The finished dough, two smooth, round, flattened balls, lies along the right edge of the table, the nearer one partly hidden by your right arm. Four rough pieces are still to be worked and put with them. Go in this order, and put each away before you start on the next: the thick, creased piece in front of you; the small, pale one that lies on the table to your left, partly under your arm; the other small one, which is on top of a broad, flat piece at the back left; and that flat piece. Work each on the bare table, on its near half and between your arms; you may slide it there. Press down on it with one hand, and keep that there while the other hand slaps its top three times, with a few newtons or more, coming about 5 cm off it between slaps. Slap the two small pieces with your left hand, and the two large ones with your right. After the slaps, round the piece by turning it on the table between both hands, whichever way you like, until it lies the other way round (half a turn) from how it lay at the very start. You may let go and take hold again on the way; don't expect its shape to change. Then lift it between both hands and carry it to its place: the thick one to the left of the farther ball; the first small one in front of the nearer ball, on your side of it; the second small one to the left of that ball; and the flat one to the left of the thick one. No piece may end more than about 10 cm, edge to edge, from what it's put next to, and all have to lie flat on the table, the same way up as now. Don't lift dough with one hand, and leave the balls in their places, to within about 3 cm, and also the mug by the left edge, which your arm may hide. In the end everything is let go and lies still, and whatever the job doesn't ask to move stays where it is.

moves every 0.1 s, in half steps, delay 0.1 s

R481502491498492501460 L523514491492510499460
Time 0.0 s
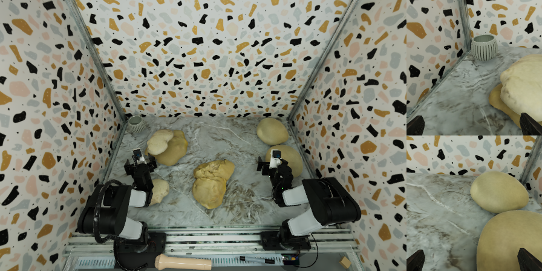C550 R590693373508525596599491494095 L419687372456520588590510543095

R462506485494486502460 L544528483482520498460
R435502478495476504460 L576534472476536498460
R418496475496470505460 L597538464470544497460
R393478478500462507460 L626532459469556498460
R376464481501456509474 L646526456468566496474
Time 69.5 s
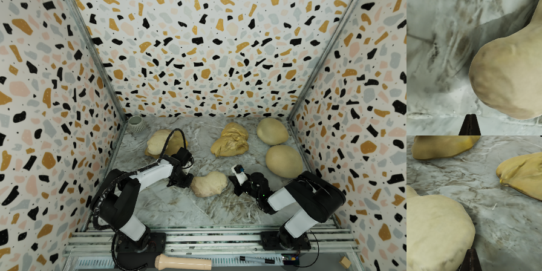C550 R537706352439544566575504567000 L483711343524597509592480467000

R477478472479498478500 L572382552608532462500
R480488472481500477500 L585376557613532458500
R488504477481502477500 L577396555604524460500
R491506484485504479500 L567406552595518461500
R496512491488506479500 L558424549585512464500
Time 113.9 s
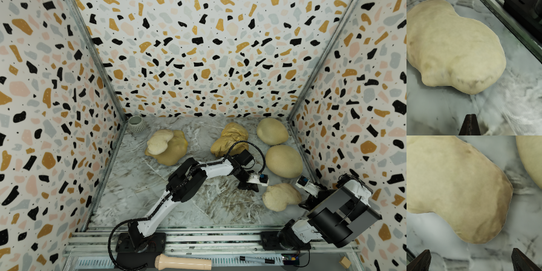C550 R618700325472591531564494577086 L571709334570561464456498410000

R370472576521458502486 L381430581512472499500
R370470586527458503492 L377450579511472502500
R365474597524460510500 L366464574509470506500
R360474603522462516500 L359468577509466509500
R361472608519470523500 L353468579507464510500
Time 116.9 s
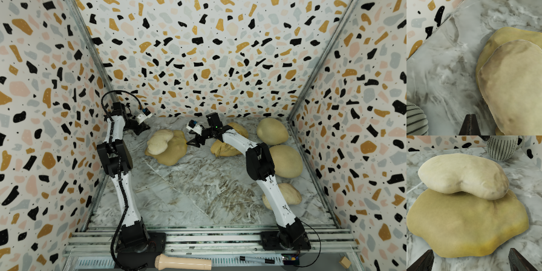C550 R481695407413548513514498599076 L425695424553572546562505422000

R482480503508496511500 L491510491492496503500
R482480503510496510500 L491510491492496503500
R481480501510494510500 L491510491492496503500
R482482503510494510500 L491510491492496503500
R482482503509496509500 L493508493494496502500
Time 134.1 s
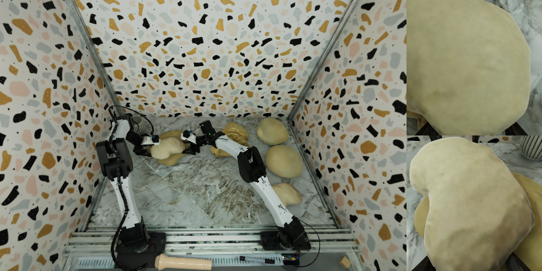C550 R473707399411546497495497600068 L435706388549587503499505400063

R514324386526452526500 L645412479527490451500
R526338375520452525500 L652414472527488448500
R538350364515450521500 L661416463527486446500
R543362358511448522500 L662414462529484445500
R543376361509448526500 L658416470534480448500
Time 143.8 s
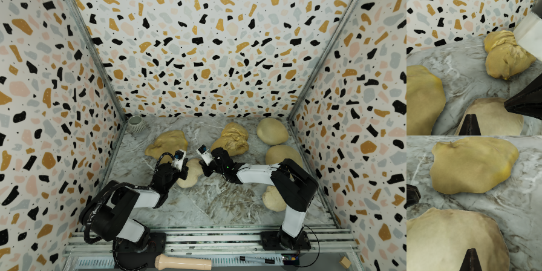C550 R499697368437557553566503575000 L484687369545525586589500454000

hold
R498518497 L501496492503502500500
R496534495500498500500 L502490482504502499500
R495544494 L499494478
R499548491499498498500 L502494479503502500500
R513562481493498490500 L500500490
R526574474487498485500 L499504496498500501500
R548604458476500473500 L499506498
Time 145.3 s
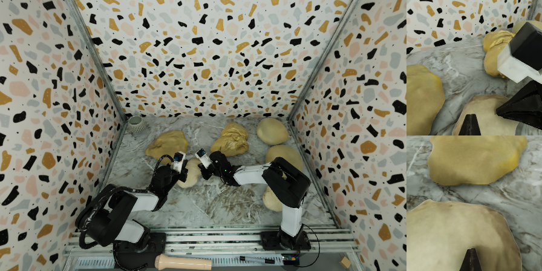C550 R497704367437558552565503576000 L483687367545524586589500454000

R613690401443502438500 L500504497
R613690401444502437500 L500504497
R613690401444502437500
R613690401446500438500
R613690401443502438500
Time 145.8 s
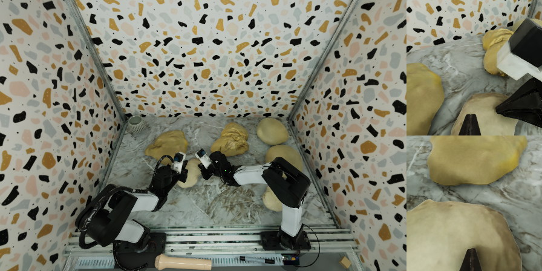C550 R497705367437558552565503576000 L484688366545525586588500453000

R613690401443502438500
R613690401446502438500
R613690401444500437500 L488566477471500514500
R613690401444500437500 L476636453442500529500
R613690401444502439500 L462672426422500539500
R613690401444502439500 L452684409414500542500
R613690401443500438500 L457642420431500535500
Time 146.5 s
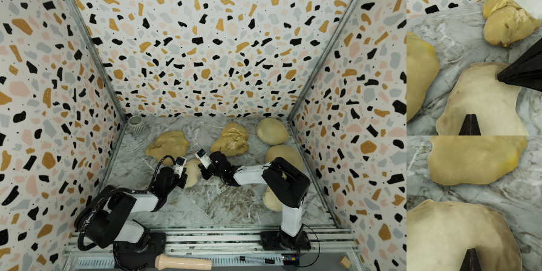C550 R497705367437558552565503576000 L481703361541549577588500453000

R613690401444500437500 L465604434449500525500
R613690401443500438500 L483558466474500512500
R613690401443502438500 L499510498500500500500
R613690401443502438500 L510462520522500489500
R613688401443502438500 L519412540542500477500
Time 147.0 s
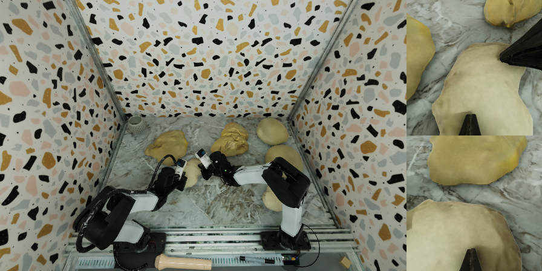C550 R497705367437558552565503576000 L480706359539554574588500453000

R613690401444500437500 L525366551561500468500
R613690401444500437500 L526332553574500462500
R613690401443500438500 L516396533545500477500
R613688401443502438500 L507470513514500492500
R613690401443502438500 L489574478469500515500
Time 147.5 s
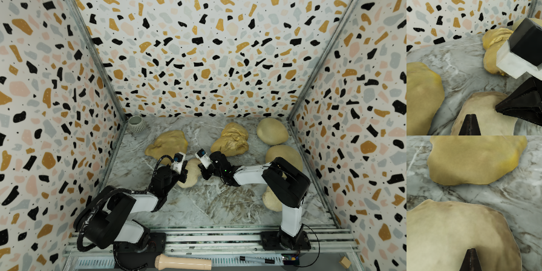C550 R497705367437558552565503576000 L483687366545525586588500453000

R613690401444500437500 L477646455438500530500
R613690401444500437500 L463678428422500539500
R613688401443502438500 L454682412417500542500
R613690401443502438500 L458640422433500534500
R613690401443500438500 L466604436449500525500
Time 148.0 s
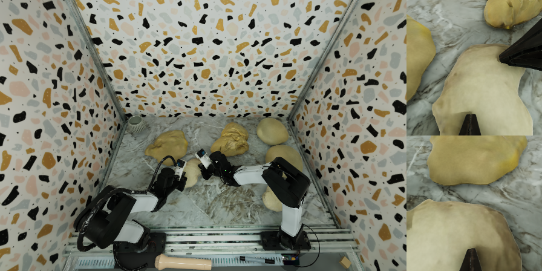C550 R497705367437558552565503576000 L480706359540553575588500453000

R613690401444500437500 L482556468474500512500
R613688401444500439500 L500510500500500500500
R613688401443502438500 L510460520522500489500
R613690401443500438500 L519412540542500477500
R613690401443500438500 L525364551561500468500
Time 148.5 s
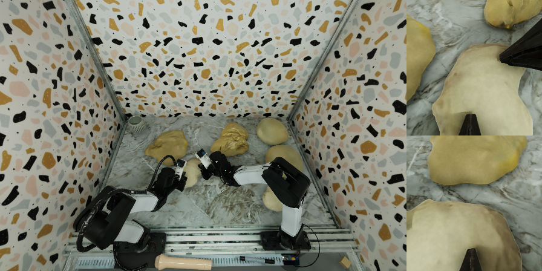C550 R497705367437558552565503576000 L480705360540552576588500453000

R613690401443502438500 L526332553574500462500
R612688399443500438500 L516396533545500477500
R613688401443500438500 L507468513516500491500
R613690401443500438500 L489574481471502514500
R613688401443502438500 L477646455438502530500
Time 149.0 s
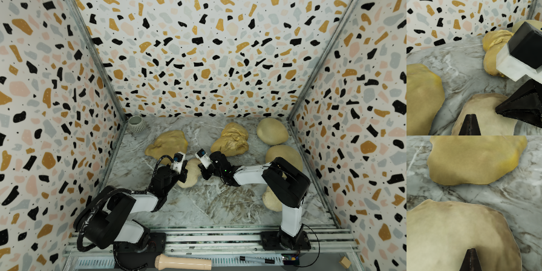C550 R497705367437558552565503576000 L483688366545526586589500453000

R612688399443500438500 L463678428420502540500
R613690401443500438500 L454684410414500542500
R613688401443500438500 L460640420433500534500
R613688401443502438500 L466604436449500525500
R612688399443500438500 L481558467475500513500
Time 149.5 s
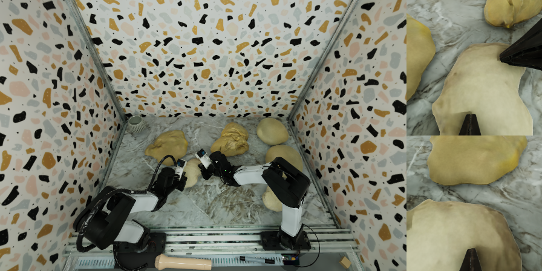C550 R497705367437558552565503576000 L480706359539554574588500453000

R612690399443500438500 L500510500500500500500
R613690401443502438500 L510462520521500488500
R613688401444500439500 L519412540542500477500
R613688401444500439500 L525364551561500468500
R613688401443502438500 L526332553574500462500
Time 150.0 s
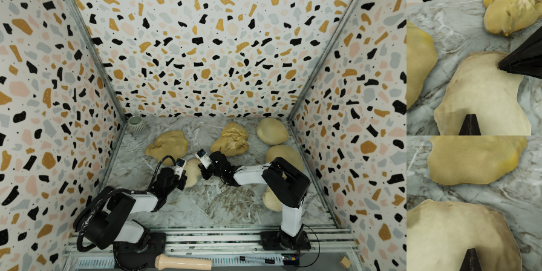C550 R497705367437558552565503576000 L481701361541546578588500453000

R566608440466500463500 L517386534550500474500
R522526482489500488500 L507450517523500488500
R513490491493500493500 L501498502499500496500
R508456497494498499500 L499522496486500498500
R514454502488500497500 L498530487473498497500
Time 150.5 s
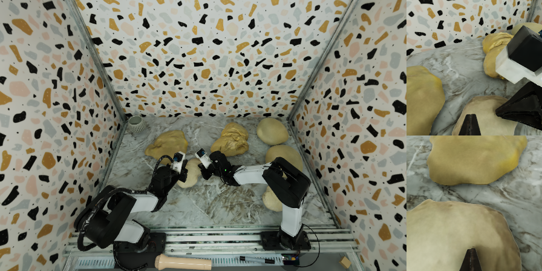C550 R498704367438559552565503576000 L483686366545524586589500454000

R520452510484502494500 L496534481463496497500
R521480515473504490500 L492534469452492495500
R527514513464506484500 L491540460445490495500
R527530507457506482500 L488542452438486496500
R530544503452504478500 L483546446432482498500
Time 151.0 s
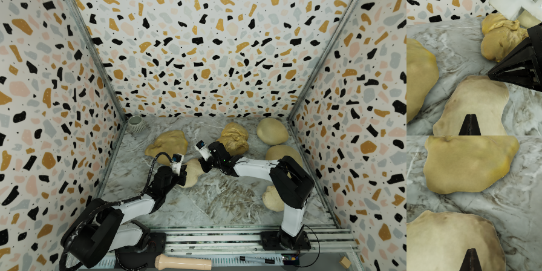C550 R498697372441564549567505574000 L482691361544539581589489457000

R536552501444506474500 L479550436427478498500
R538548502440506474500 L475550432423474499500
R540546504434510474500 L473564421415466505500
R540550501428510473500 L471574415409460511500
R537556503427512474500 L474572415413460516500
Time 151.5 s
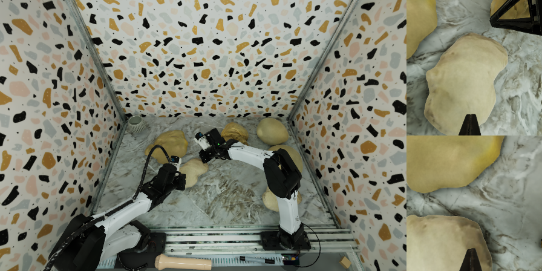C550 R499699380451580535572515568000 L480698351537567564593472475000

R537560500428512475500 L471570419418458520500
R534562495436512480500 L476558436435464520500
R533558491444510484500 L485544452451470518500
R523558481453506487500 L492540476468476513500
R515556477463502490500 L501538494479482508500
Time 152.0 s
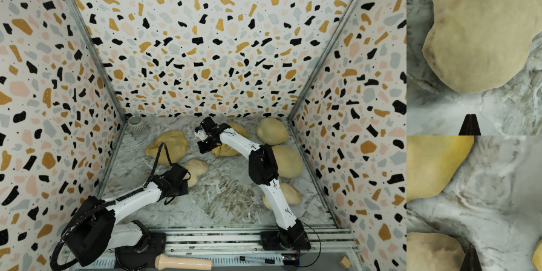C550 R500705391461591515579525556000 L478710338521592534597475506000

R508554467471500491500 L494540502486486508500
R503548463475496493500 L491538504490490507500
R505532466481496494500 L492520506495494504500
R506520474485498496500 L491510501
R507514473488498497500 L492506496
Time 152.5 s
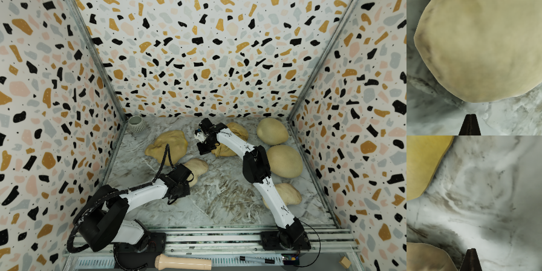C550 R500713392465593507581527553000 L478717337516595527597480514000

R506512474488498497500 L491508494496498505500
R508512474488498497500 L491508494496498505500
R508512474488498497500 L489508495496498505500
R508512477489498498500 L486508495496498505500
R506512481489498498500 L486508495496498505500
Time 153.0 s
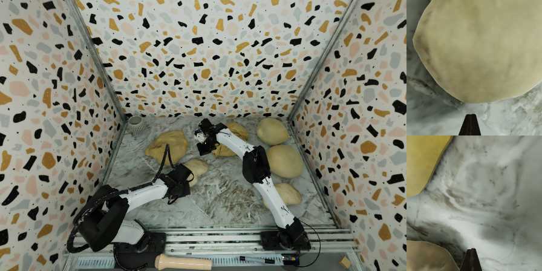C550 R500713391466594505581527552000 L478717337516595527597479514000

R505510486492500499500 L488508494496498505500
R504506492 L490508493495498504500
R502504499 L493508493495500504500
R501504502 L493506493
R501504502 L494506495
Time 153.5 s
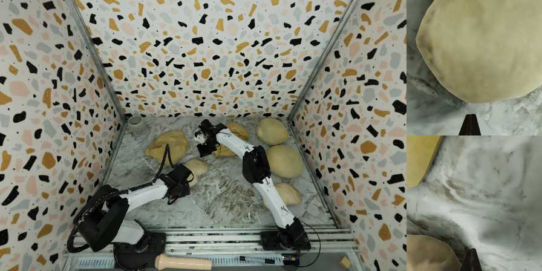C550 R500714388466594501581529552000 L478717337515595527597480515000

R501504502 L496504498
hold
hold
hold
hold
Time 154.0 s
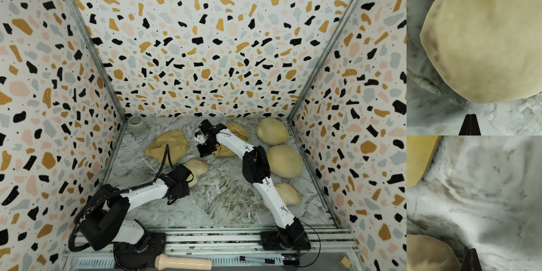C550 R500714388466594501581529552000 L477718336514596526597482515000

hold
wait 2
R498504494507498490500 L506500515503502500500
R497508485512496479500 L508502531506502501500
R490506475506494484500 L510502537504502499500
R483500466500492493500 L516492543505502494500
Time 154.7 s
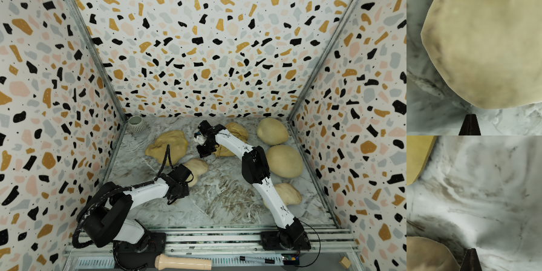C550 R500715387469595502581525553000 L476720336512597523598484516000

R489500468493494497500 L522482548510502490500
R491500464490494500500 L524480544510502490500
R486506446484492499500 L533470553518502487500
R481512430477490499500 L540460562524502485500
R475514407468486501500 L550442583535500480500
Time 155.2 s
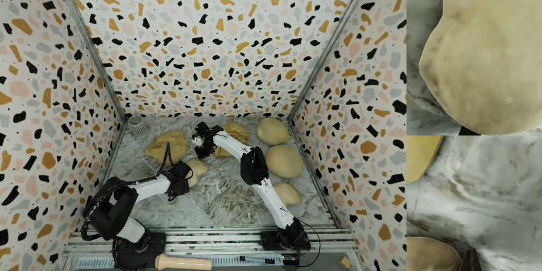C550 R498716386471596502581523554000 L476721340512596524597484516000

R470518383460484499500 L560424604546498474500
R471516385461484501500 L560426604546498474500
R472516387461484501500 L559426603546498474500
R472516387461484501500 L559426603546498474500
R474516388461484501500 L559426603546498474500
R474516388461484501500 L558426601546498474500
R474516388461484501500 L558426601546498474500
R474516388461484501500 L558426601546498474500
R474516388461486501500 L558426601546498474500
R478518380457484499500 L564414612551494471500
R481520371453484497500 L568402626557490466500
R482504382462486498500 L563408622553492467500
R482490390468488501500 L558416618548492468500
R489490392471490501500 L554420619544494468500
R496488395473492500500 L550424617541494468500
R500488394472494498500 L548424621541494468500
R503486394472494498500 L547424624541494468500
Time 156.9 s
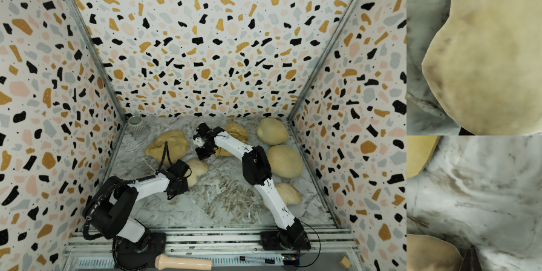C550 R500716385470595504581523553000 L475721341514597522597482518000

R503486394474494499500 L548424628540494466500
R504484393476494500500 L548426631540494466500
R500482394478492501500 L549426633540496466500
R494482396480492502500 L552428633540496466500
R487480396484490504500 L553432632537498466500
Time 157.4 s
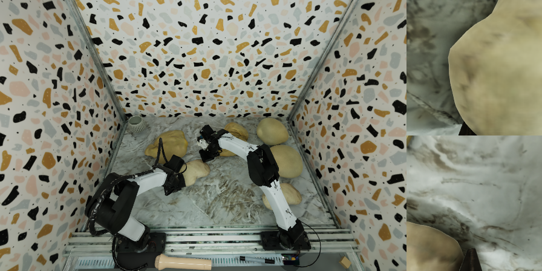C550 R505715381472596506584521549000 L471721344516597517595480526000

R481478398485490506500 L556434629534500465500
R477474400489490508500 L560438624530502463500
R469470406493490510500 L564440616527506463500
R464468413497488512500 L569444603523508464500
R456462426502488516500 L573450591517512463500
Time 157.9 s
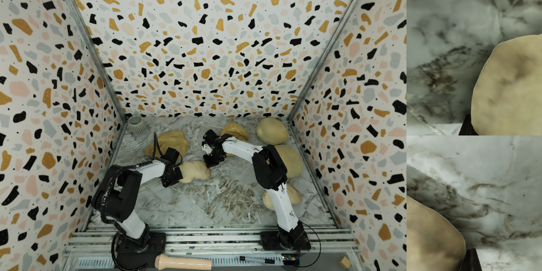C550 R512716372478597505587517546000 L467721353516598515592480534000

R452458434507486520500 L577454583512514462500
R448454439511486522500 L578458577509514461500
R443450442514484522500 L583460571505516462500
R440448447515484524500 L586464564502516462500
R433446452518482524500 L589466559499516461500
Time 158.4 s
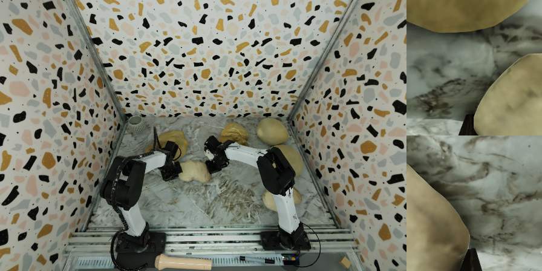C550 R516716365482598509588513545000 L467722358517598507591481536000

R430444457520482528500 L592470552498516460500
R424442463524482530500 L596472544495516459500
R421440469525482531500 L597474536491518460500
R416436476528482532500 L604476524486520461500
R415434485531484532500 L604478511483522463500
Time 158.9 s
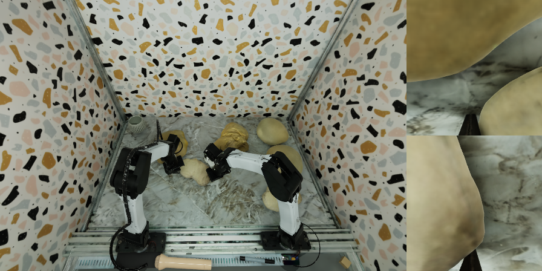C550 R517716355485598511587508549000 L470722366520598500592481535000

R415434492532484534500 L605480498480520465500
R417434498533486533500 L606482490478522469500
R424436508534490530500 L603482485477522472500
R436438514535494524500 L590484484476522478500
R450442516533498518500 L577486484477518482500
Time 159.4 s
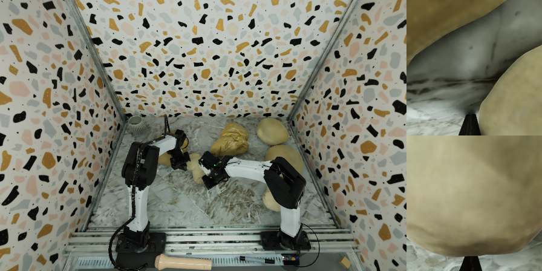C550 R510715347479597515581509558000 L480721369526596488593478530000

R459446515532498514500 L572486483477518485500
R468450513530500511500 L572490477477520485500
R473454510529500506500 L575492478477520485500
R479460508527502503500 L576494475477520485500
R482468506524502500500 L576496472477520485500
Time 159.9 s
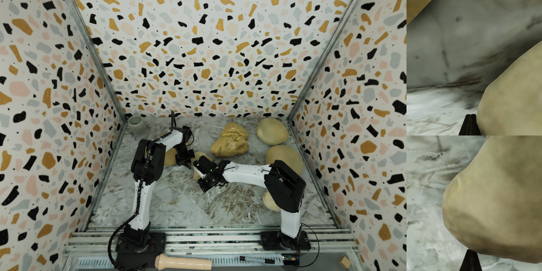C550 R504713345476594523578505562000 L485720371524594478595481525000

R481472508522502499500 L578498471477520485500
R481476511520502498500 L577498469477520485500
R481478511519502496500 L577498469478518486500
R481480511519502496500 L571490471481516487500
R487484509516504496500 L561486476485514489500
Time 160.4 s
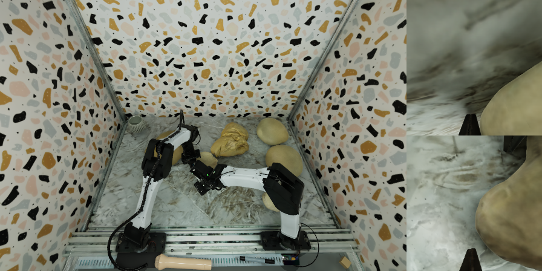C550 R501712342478593528577499564000 L492721370522592468597483517000

R494488509514504495500 L555486477487510489500
R514498475497498490500 L531492522506504491500
R532506438482492486500 L510498569527498493500
R538504416476486483500 L497494588531496495500
R541496406476484483500 L491490597532496497500
